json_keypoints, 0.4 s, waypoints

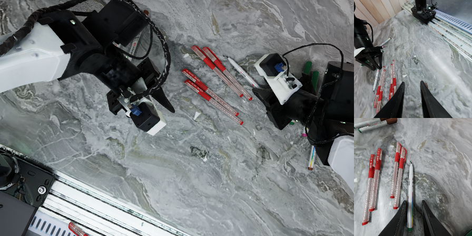R 375 -104 14, 27 65 -71, 92 -39 0, 30. L 227 57 98, -20 -76 -62, -86 43 -26, 29. Camera 145 -10 746, 13 6 -99, 41 -91 0
{"right": {"points": [341.7, -182.3, 98.5, 351.8, -94.6, 13.5, 397.6, -113.8, 13.7]}, "left": {"points": [250.8, 148.4, 172.2, 206.1, 67.3, 92.0, 248.5, 46.2, 104.7]}}

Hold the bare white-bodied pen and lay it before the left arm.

{"right": {"points": [340.9, -182.2, 97.4, 363.2, -100.6, 11.7, 381.7, -108.2, 11.6]}, "left": {"points": [250.9, 148.3, 172.1, 205.5, 67.4, 91.9, 248.8, 45.8, 104.9]}}
